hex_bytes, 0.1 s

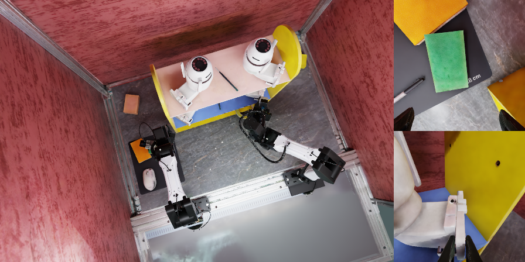R 297 1126 317, 23 21 95, 97 -10 -21, 10. L -161 1210 107, -15 97 17, 18 -14 97, 91. Camera 1328, 0 99 15, 100 0 0

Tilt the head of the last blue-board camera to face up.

7FE7FA7FD80180B7FBFFF82C80781D82F7EF7D7012
